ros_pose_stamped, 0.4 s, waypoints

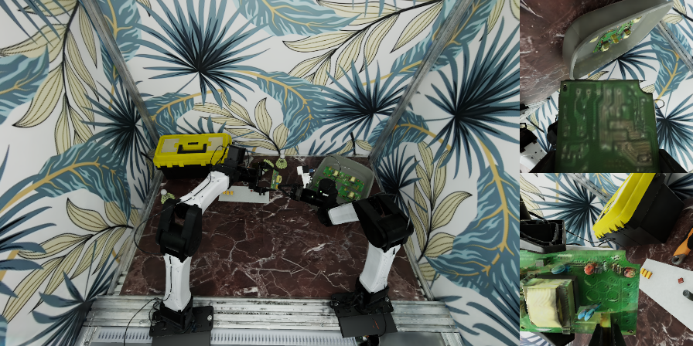R 409 -71 166, 47 88 -3, 49 -29 -82, 7. L 417 -40 209, 1 -93 -38, 80 -22 56, 73. Camera -93 67 887, 63 -6 -78, -9 -100 1
right_pose: {position: {x: 0.4092, y: -0.0707, z: 0.1664}, orientation: {x: -0.717, y: -0.040, z: -0.364, w: 0.593}}
right_gripper: {position: 0.0072}
left_pose: {position: {x: 0.4167, y: -0.0396, z: 0.2094}, orientation: {x: 0.741, y: 0.374, z: -0.244, w: 0.502}}
left_gripper: {position: 0.0725}

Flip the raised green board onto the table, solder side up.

right_pose: {position: {x: 0.4040, y: -0.0729, z: 0.1655}, orientation: {x: -0.716, y: -0.045, z: -0.357, w: 0.598}}
right_gripper: {position: 0.0238}
left_pose: {position: {x: 0.4159, y: -0.0377, z: 0.2081}, orientation: {x: 0.742, y: 0.374, z: -0.243, w: 0.500}}
left_gripper: {position: 0.0317}
